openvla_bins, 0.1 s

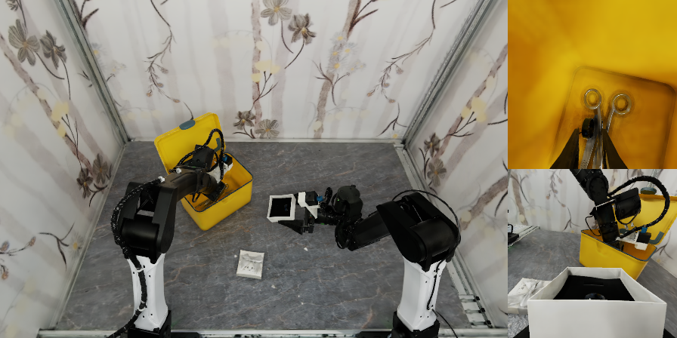R 89 124 884, -99 -7 14, 14 -85 51, 68. L -127 71 1034, 22 22 95, 80 52 -31, 23. Camera 879, 1 -64 -77

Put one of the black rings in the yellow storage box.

128 128 128 128 128 128 174 128 116 114 137 129 125 64
